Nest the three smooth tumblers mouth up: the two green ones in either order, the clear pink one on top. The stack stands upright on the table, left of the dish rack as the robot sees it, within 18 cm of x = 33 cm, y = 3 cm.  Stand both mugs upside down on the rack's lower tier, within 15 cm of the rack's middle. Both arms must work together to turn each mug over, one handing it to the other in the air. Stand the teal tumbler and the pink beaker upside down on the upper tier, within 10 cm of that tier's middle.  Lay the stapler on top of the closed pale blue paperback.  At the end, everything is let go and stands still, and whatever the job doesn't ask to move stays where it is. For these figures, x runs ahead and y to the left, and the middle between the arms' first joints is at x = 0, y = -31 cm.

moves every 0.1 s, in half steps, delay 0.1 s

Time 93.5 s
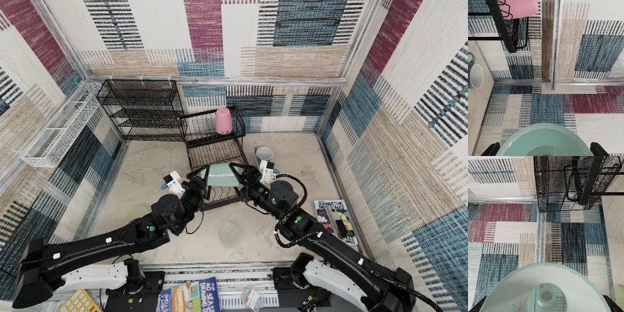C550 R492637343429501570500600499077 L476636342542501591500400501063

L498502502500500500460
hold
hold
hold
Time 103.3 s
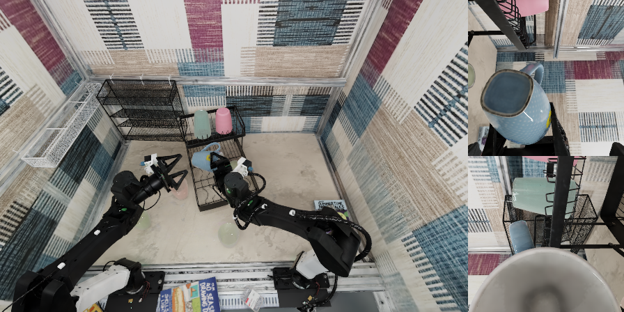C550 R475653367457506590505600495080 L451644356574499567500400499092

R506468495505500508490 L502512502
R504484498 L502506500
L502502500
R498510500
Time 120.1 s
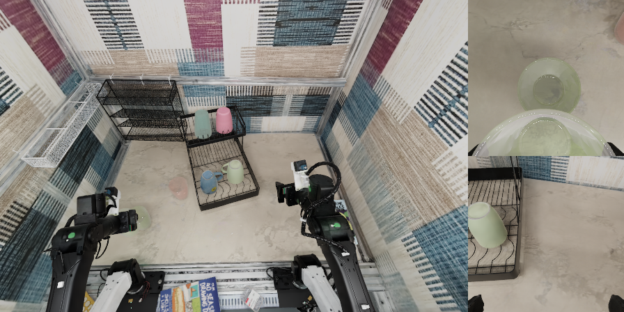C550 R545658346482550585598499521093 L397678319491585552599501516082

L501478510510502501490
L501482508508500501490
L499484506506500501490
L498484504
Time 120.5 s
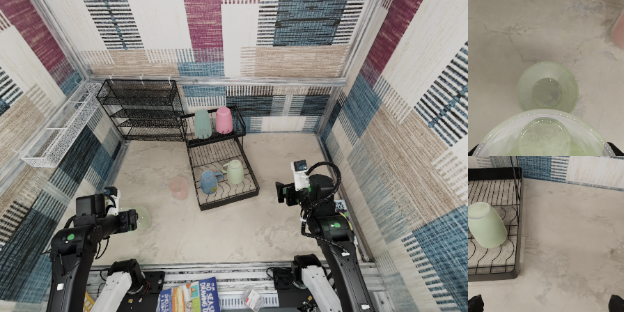C550 R545658346482550585598499521093 L397677319491583555599501515082

L498488504
L500492502
hold
hold
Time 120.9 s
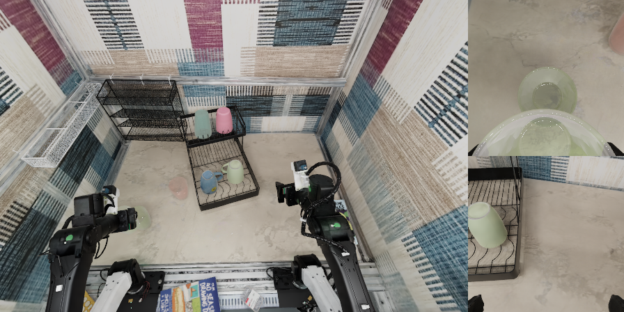C550 R545658346482550585598499521093 L397675320491582557599501515082

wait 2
L496500521
L495500543
L490510570
L489518586504500500490
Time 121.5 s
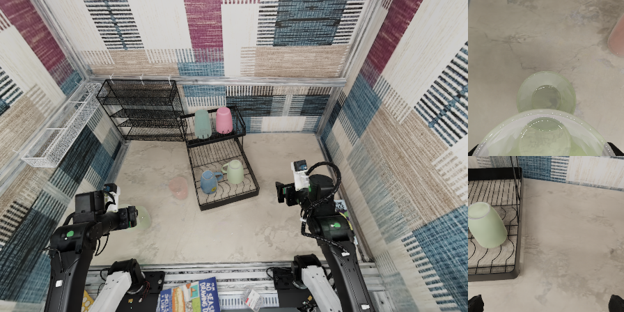C550 R545658346482550585598499521093 L397675323491583556599501514082

L489536568506500499490
L493552543508500501490
L496572519
L499582508
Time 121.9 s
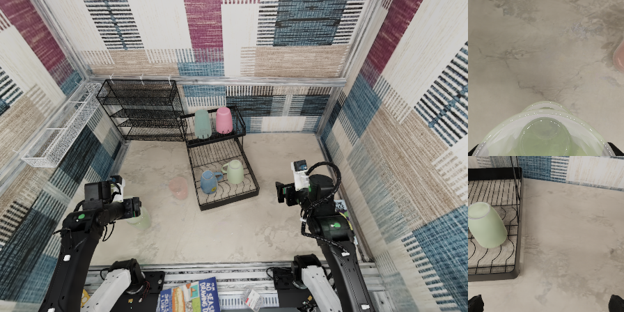C550 R545658346482550585598499521093 L396681332491582556599501514082

L499572506
L499558508
L499536506
L498520504
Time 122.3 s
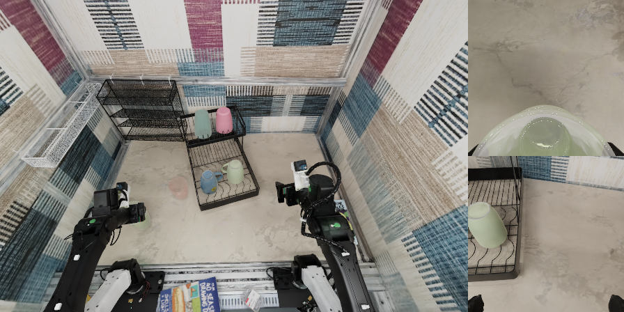C550 R545658346482550585598499521093 L396691332492582556599501514082

L498512502
L500512500
L500514498
L500516496
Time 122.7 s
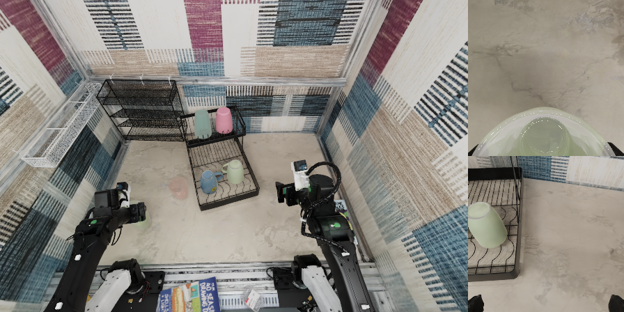C550 R545658346482550585598499521093 L396691333491581558599501514082

L500514496498498498514
L500510496498498498512
L500508496496498498511
L499510494
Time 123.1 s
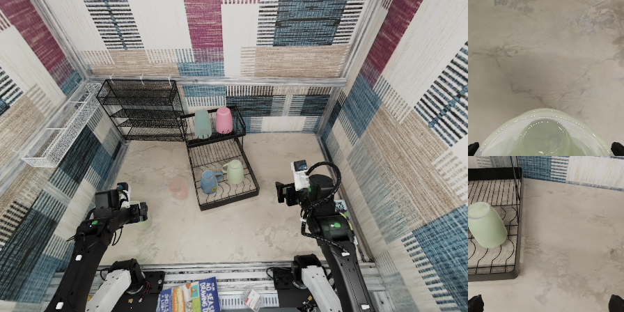C550 R545658346482550585598499521093 L396692334491581558599501514092

L501508494
L501508494
L502488486
L504468477
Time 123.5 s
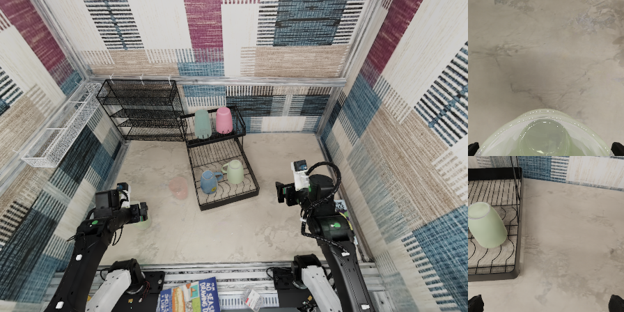C550 R545658346482550585598499521093 L396693334491581558599500515092

L505442469
L504416467
L507422473500506500500
L511440475496512500500
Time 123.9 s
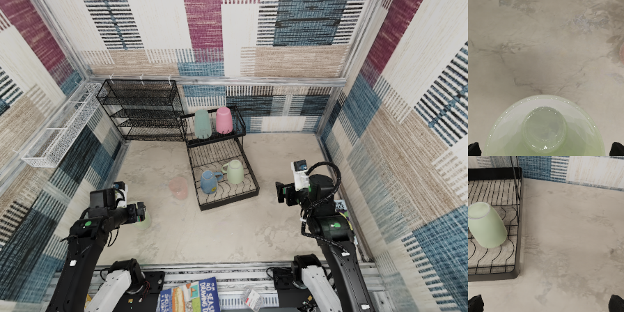C550 R545658346482550585598499521093 L396685331491581558599500515092

L535456504494530501500
L556460534496548500500
L587474575498564502500
L606488599500574502500
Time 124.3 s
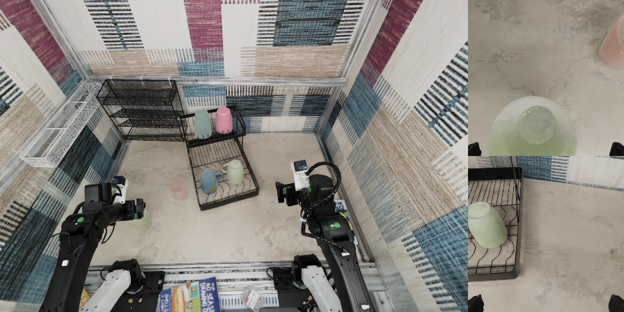C550 R545658346482550585598499521093 L402678334501583556600500498092

L609504609506574501500
L601510609512568499500
L587506597518558498500
L578504588520552496500
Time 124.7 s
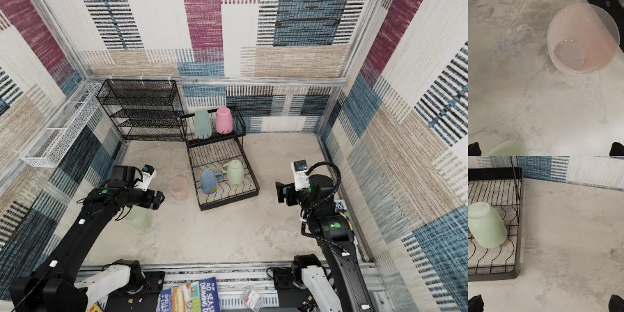C550 R545658346482550585598499521093 L416685345517586547595499468092

L560494570520542496500
L547486557518534496500
L533476541516524498500
L523472528514518498500
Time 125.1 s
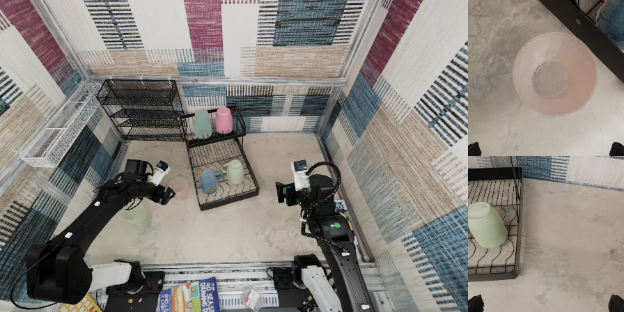C550 R545658346482550585598499521093 L423689354526585546588498452092

L516474518512512497500
L514476515510510497500
L511478513508508497500
L511480513508508497500
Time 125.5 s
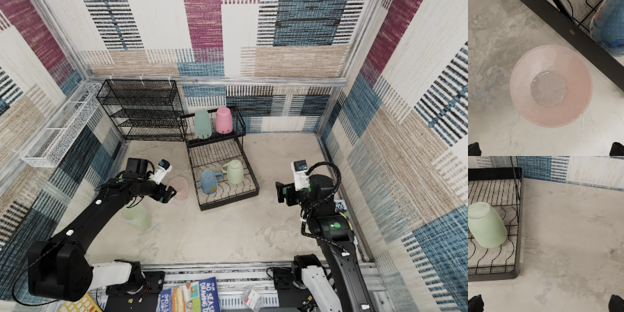C550 R545658346482550585598499521093 L424688355528584547586500449092

L509482511506506499500
L507490507
L504496502
hold
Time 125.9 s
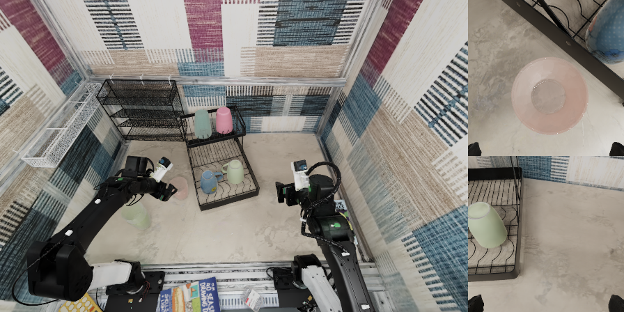C550 R545658346482550585598499521093 L425686357530582549585501447092

hold
hold
L507522507
L514542517
L521566528
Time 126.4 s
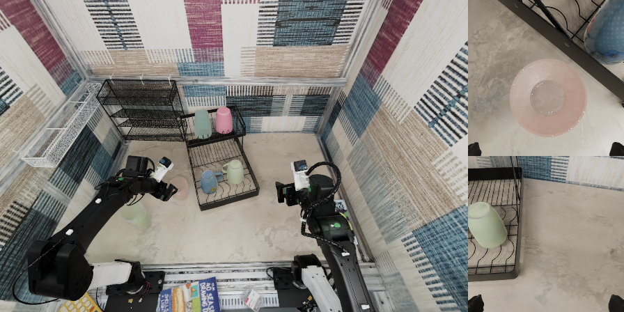C550 R545658346482550585598499521093 L426686357531582549584501446092

L524586534
L520586538
L517576542502494500500
L510554539506492499500
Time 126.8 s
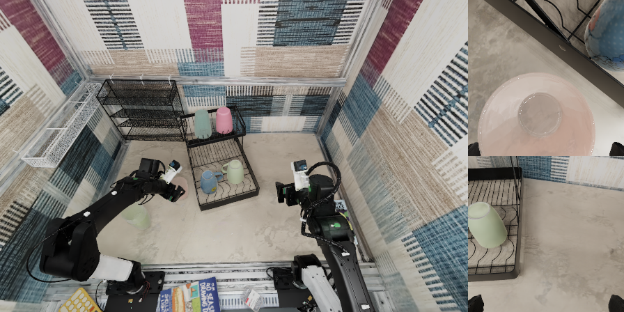C550 R545658346482550585598499521093 L431698362532583546582500443092

L507544527504492500500
L502528516504492500500
L495518509502494500500
L492514499500494502500
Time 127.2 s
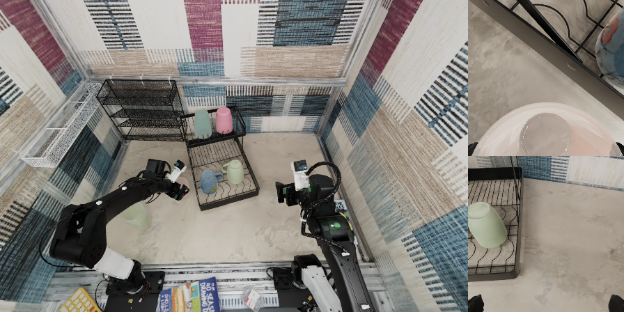C550 R545658346482550585598499521093 L434703367533581548582500443092

L491516495496494502500
L489518493496494502460
L489518491496494502460
L489518491496494502460
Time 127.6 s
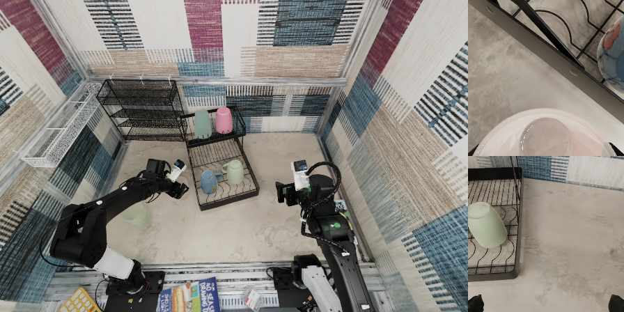C550 R545658346482550585598499521093 L434703368533580550583501444082

L491516489494494503460
L490516487492496503460
L492490485492496503490
L492464485492496503490
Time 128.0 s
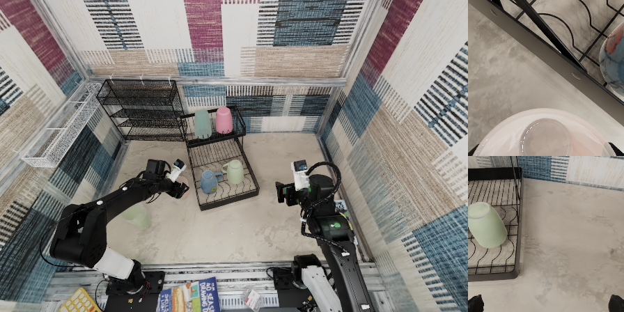C550 R545658346482550585598499521093 L434703368533580551583501445082

L485414472492490503490
L482364462494484501490
L472322445502476500490
L464304432508470497490
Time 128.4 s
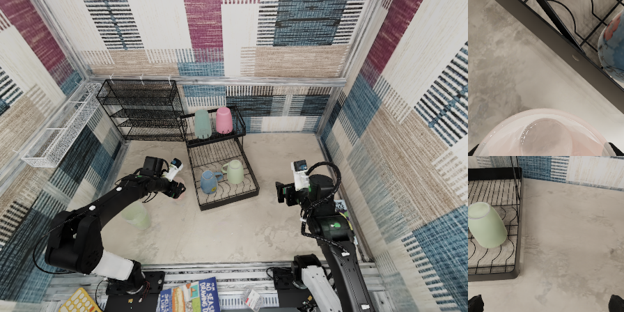C550 R545658346482550585598499521093 L431695364527584547587500450082

L447324401504462498490
L432352381498456498490
L416388364494450499490
L403406356496446498490
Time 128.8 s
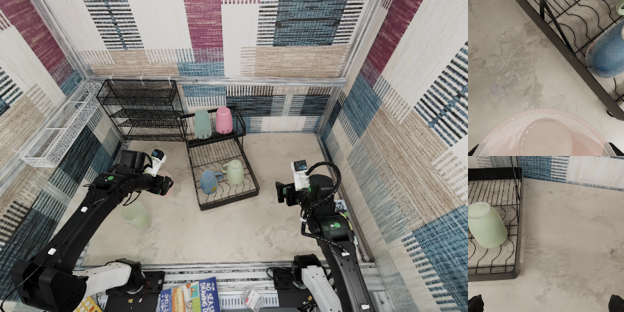C550 R545658346482550585598499521093 L424669351520581555594501466082

L393442353496442500490
L385466358498440500490
L400498380498446500490
L414524401496454500490
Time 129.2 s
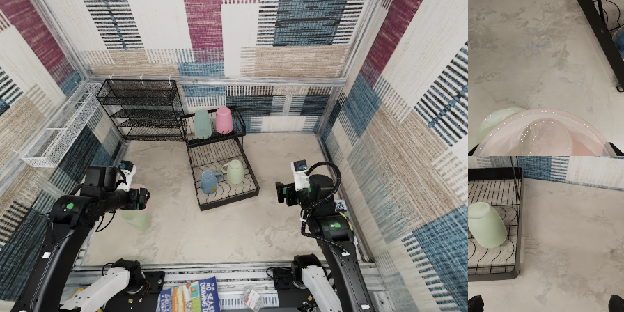C550 R545658346482550585598499521093 L409660331503581558600500494082

L442532430494468501490
L461520454498480500490
L486502479504494500490
L497490492506502501490
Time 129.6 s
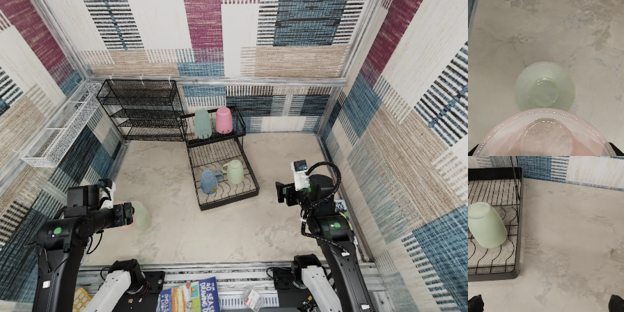C550 R545658346482550585598499521093 L398666319490584554599501516082

L506484499508506501490
L506482501508506501490
L504482502508506501490
L504482500508506501490
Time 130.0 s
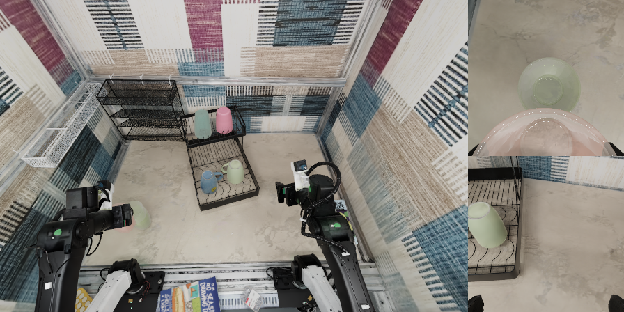C550 R545658346482550585598499521093 L397666318490584553599501517082

L504484502508506499490
L502486502508504499490
L500488502
L500490504
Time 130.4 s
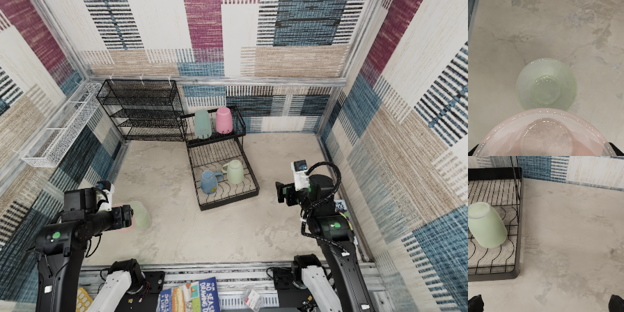C550 R545658346482550585598499521093 L398666318491583555599501515082

L500490504
L498492504
L498494504
L498498502
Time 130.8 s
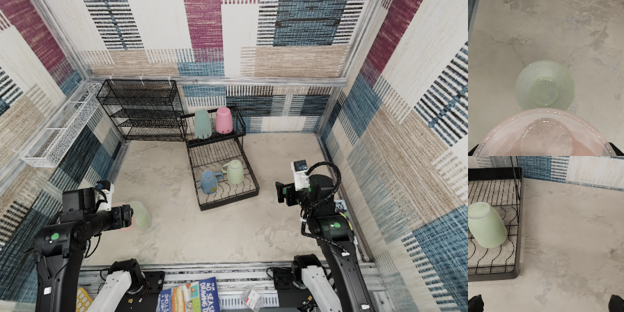C550 R545658346482550585598499521093 L398665318492582556599500514082

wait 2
L496498521
L492498539
L489500566
L485502584502498502490
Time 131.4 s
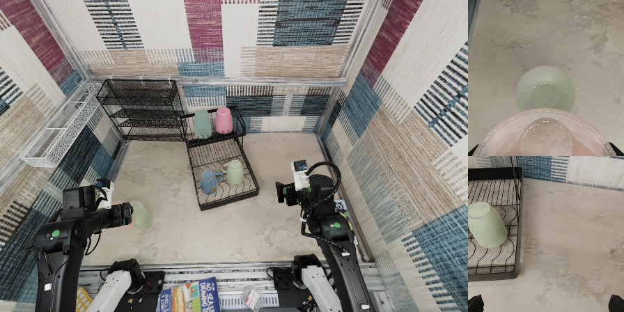C550 R545658346482550585598499521093 L397664321492582556599500514082

L488512576
L491520559506498501490
L494538533506498501490
L498560514
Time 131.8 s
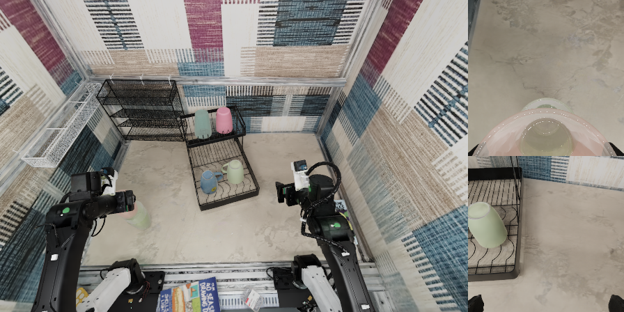C550 R545658346482550585598499521093 L396666332492582557599500514082

L500576504
L500574502
L501558506
L499548506
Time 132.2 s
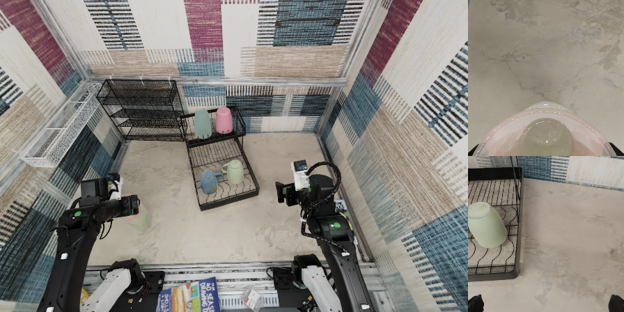C550 R545658346482550585598499521093 L396677332492582556599500514082

L500530504
L500520500
L500512500
L500512498
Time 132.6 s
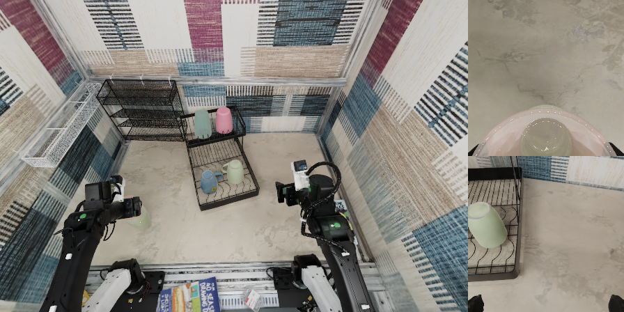C550 R545658346482550585598499521093 L395680333492582557599500514082

L502514496
L502514496
L502512496498498500514
L500508496498498500512
